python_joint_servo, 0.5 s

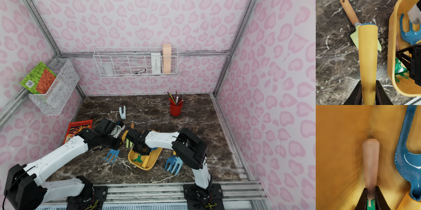R joints 59 110 72 -37 4 74, 219 32 28, 20 19 -96, -25 -94 -24, 13. L joints -33 68 50 -47 4 -8, 226 148 123, 32 -29 -90, -44 -89 13, 18. Camera -152 -79 873, 66 0 -75, -2 -100 -2
right.servo_j([1.031, 1.919, 1.254, -0.640, 0.075, 1.294])
right.gripper.move(0.013)
left.servo_j([-0.569, 1.195, 0.875, -0.818, 0.068, -0.147])
left.gripper.move(0.018)

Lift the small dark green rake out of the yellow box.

right.servo_j([1.031, 1.837, 1.435, -0.930, 0.067, 1.294])
right.gripper.move(0.000)
left.gripper.move(0.000)
